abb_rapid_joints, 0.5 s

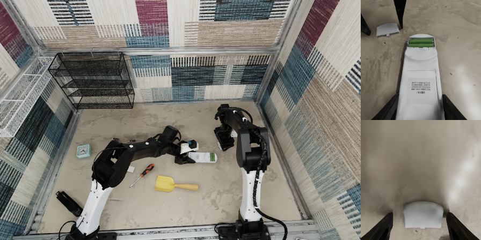R joints 2 126 98 -60 0 80, 423 -292 16, 1 -1 -100, -98 -21 0, 70. L joints -39 135 90 -5 43 41, 354 -130 16, -7 -82 -56, -100 9 -2, 54. Camera -113 -54 891, 63 -2 -78, -5 -100 -1
T_ROB_R: MoveAbsJ [2.5,125.5,97.6,-60.4,0.5,79.7], vmax, fine, tool0;
T_ROB_R: g_MoveTo 70.4;
T_ROB_L: MoveAbsJ [-39.2,134.7,90.0,-5.0,42.5,40.7], vmax, fine, tool0;
T_ROB_L: g_MoveTo 54.3;

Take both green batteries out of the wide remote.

T_ROB_R: MoveAbsJ [7.6,115.6,93.5,-66.5,0.8,93.1], vmax, fine, tool0;
T_ROB_R: g_MoveTo 59.9;
T_ROB_L: MoveAbsJ [-39.3,134.8,90.5,-6.5,42.1,40.5], vmax, fine, tool0;
T_ROB_L: g_MoveTo 13.9;
